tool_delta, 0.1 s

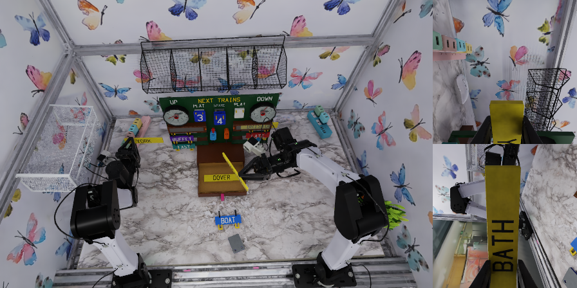R 70 720 370, -95 14 -28, 10 98 18, 29. L -348 774 546, -4 0 100, 0 -100 0, 29. Camera 945, -2 82 57, 100 2 0

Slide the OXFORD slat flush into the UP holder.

R511505482496506488489 L481501502500488511489
